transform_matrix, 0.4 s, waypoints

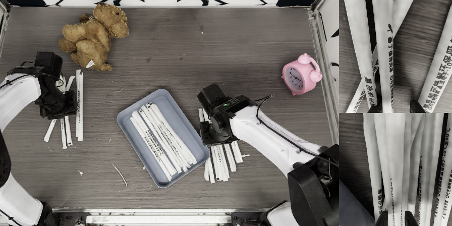R 245 -166 34, 0 1 -100, 15 -99 -1, 16. L 331 293 14, -2 0 -100, 22 -98 0, 27. Camera 52 -29 843, 32 0 -95, 0 -100 0
right matrix: 0.989 0.151 -0.003 0.245 0.151 -0.988 0.013 -0.166 -0.001 -0.013 -1.000 0.034; gripper: 0.016
left matrix: 0.976 0.219 -0.021 0.331 0.219 -0.976 -0.003 0.293 -0.021 -0.002 -1.000 0.014; gripper: 0.027

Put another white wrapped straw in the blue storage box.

right matrix: 0.987 0.159 -0.029 0.243 0.159 -0.987 -0.004 -0.167 -0.029 0.000 -1.000 0.025; gripper: 0.015
left matrix: 0.976 0.219 -0.018 0.331 0.219 -0.976 -0.003 0.293 -0.018 -0.001 -1.000 0.014
